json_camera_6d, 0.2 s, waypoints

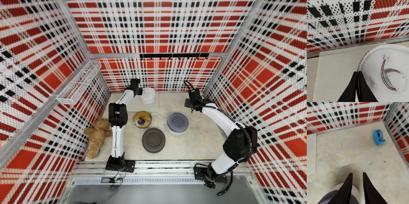R 306 13 781, 16 0 99, 97 18 -15, 24. L -143 -108 950, 13 -8 99, 98 14 -12, 7. Camera 796, -1 -64 -77
{"right": {"position": [0.306, 0.013, 0.781], "rotation": [0.181, -0.983, -0.030, 0.971, 0.184, -0.152], "gripper": 0.024}, "left": {"position": [-0.143, -0.108, 0.950], "rotation": [0.129, -0.987, -0.100, 0.982, 0.141, -0.123], "gripper": 0.007}}

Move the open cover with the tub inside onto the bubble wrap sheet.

{"right": {"position": [0.306, 0.013, 0.781], "rotation": [0.182, -0.983, -0.029, 0.971, 0.185, -0.153], "gripper": 0.024}, "left": {"position": [-0.144, -0.098, 0.966], "rotation": [0.129, -0.987, -0.099, 0.983, 0.141, -0.120], "gripper": 0.000}}
